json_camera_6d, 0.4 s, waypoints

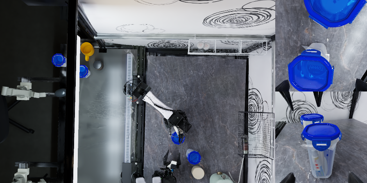R 240 411 1885, 24 -97 8, 97 24 0, 73. L 244 189 1819, 12 17 98, -95 32 7, 94. Camera 2016, -1 -2 -100
{"right": {"position": [0.240, 0.411, 1.885], "rotation": [0.017, -0.078, -0.997, 0.971, 0.240, -0.003], "gripper": 0.073}, "left": {"position": [0.244, 0.189, 1.819], "rotation": [0.298, 0.934, -0.196, -0.946, 0.316, 0.067], "gripper": 0.094}}

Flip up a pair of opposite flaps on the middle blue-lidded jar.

{"right": {"position": [0.240, 0.411, 1.885], "rotation": [0.014, -0.078, -0.997, 0.971, 0.239, -0.005], "gripper": 0.072}, "left": {"position": [0.252, 0.254, 1.814], "rotation": [0.414, 0.833, -0.367, -0.891, 0.454, 0.025], "gripper": 0.095}}
